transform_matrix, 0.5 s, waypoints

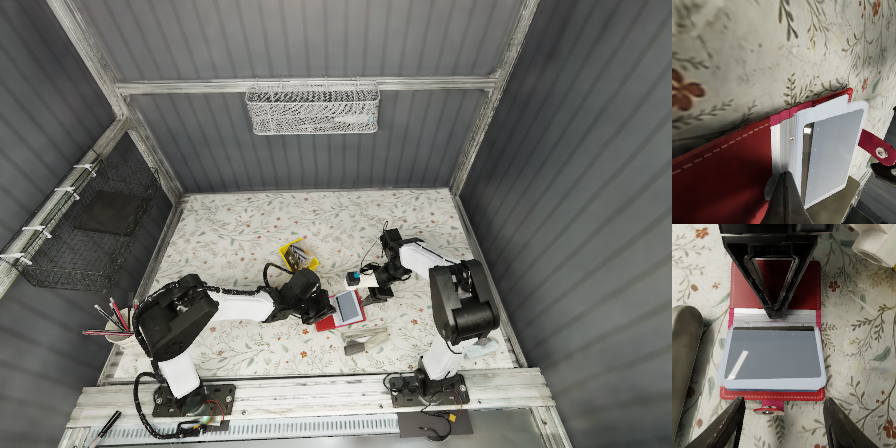R 256 -151 54, -11 60 -79, 98 21 3, 54. L 226 -59 15, 16 -65 -74, 17 -72 67, 0. Camera -137 -67 886, 63 -1 -78, -4 -100 -1
right matrix: -0.183 0.977 -0.108 0.256 0.773 0.211 0.599 -0.151 0.608 0.026 -0.794 0.054; gripper: 0.054
left matrix: 0.973 0.171 0.156 0.226 0.231 -0.721 -0.653 -0.059 0.001 0.671 -0.741 0.015; gripper: 0.000

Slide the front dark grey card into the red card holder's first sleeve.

right matrix: -0.169 0.973 -0.155 0.245 0.736 0.230 0.636 -0.147 0.655 -0.006 -0.756 0.051; gripper: 0.055
left matrix: 0.973 0.162 0.164 0.227 0.230 -0.674 -0.702 -0.067 -0.003 0.721 -0.693 0.026
